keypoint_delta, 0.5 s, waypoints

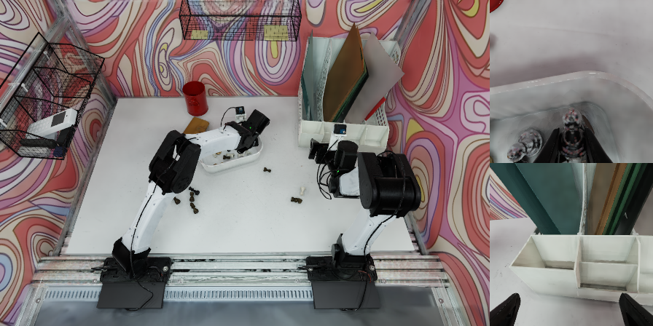R 277 782 610, -6 32 94, 99 11 3, 90. L -22 839 677, -11 75 66, 99 0 16, 25. Camera 879, -1 83 56, 100 1 0

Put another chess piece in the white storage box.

R470490495488586446484544485 L495474497515504498487503494
